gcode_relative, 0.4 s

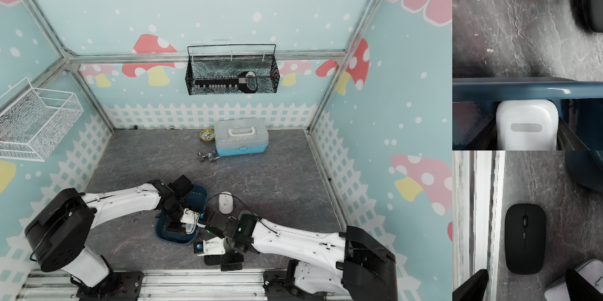R 89 -75 67, -2 25 -97, 99 12 1, 84. L 186 78 27, -16 -23 -96, -97 21 11, 55. Camera -53 -78 797, 63 0 -78, 0 -100 0

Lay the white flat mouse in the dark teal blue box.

T1 G91 G1 X1.4 Y-0.1 Z-0.5 A-0.1 B-0.4 C0.1 S83.9
T2 G91 G1 X0.3 Y-0.2 Z0.4 A-0.1 B-0.3 C0.0 S15.3
